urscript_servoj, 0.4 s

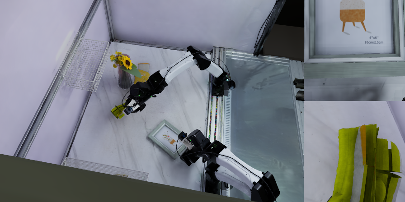R joints 39 130 109 -26 11 -35, 493 44 102, 64 26 -72, 75 -44 50, 32. L joints -38 37 20 -45 -3 -5, 141 201 40, 39 -25 -89, -54 -84 0, 94. Camera 232 718 1264, 10 -54 -84, -98 -18 0
servoj([0.6737, 2.2604, 1.8963, -0.4500, 0.1888, -0.6140]) # right
rq_move(168) # right
servoj([-0.6628, 0.6449, 0.3473, -0.7867, -0.0522, -0.0916]) # left
rq_move(2) # left

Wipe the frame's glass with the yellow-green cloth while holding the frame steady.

rq_move(177) # right
servoj([-0.6836, 0.8176, 0.3106, -0.5662, -0.0773, -0.1351]) # left
rq_move(0) # left
